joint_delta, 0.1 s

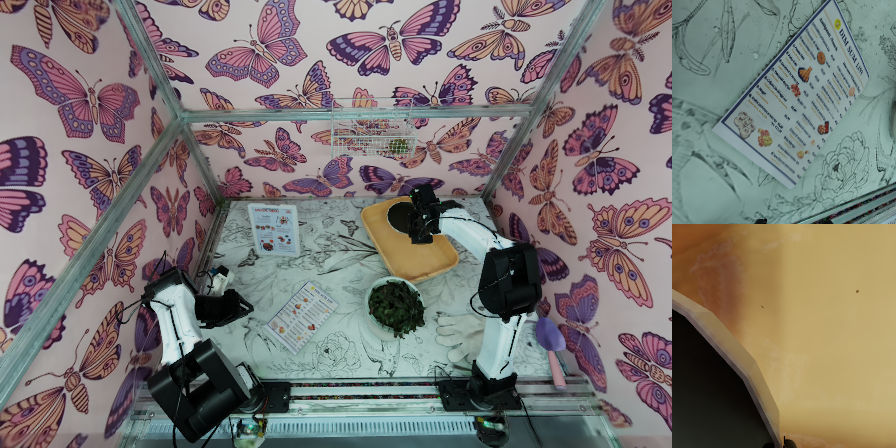R joints 15 114 94 -46 6 103, 467 -195 113, 42 2 -91, -91 -2 -42, 2. L joints 38 71 54 -81 35 26, 184 319 149, 26 -54 -80, 14 -80 59, 25. Camera -118 68 880, 64 1 -77, -1 -100 -1

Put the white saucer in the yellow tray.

R511556500541491472498 L500500500500500500501
